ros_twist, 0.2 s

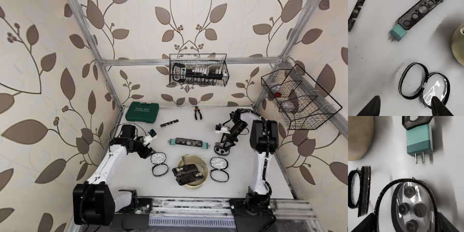R 340 -230 56, -36 54 -76, 86 -13 -50, 72. L 266 218 150, 36 -48 -80, -79 -61 1, 62. Camera -145 48 887, 66 4 -75, 1 -100 -4

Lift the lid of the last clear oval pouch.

right_twist: {linear: {x: -0.005, y: -0.006, z: 0.000}, angular: {x: 0.00, y: 0.03, z: -0.02}}
right_gripper: {position: 0.093}
left_twist: {linear: {x: 0.000, y: 0.000, z: 0.000}, angular: {x: 0.00, y: 0.00, z: 0.00}}
left_gripper: {position: 0.063}
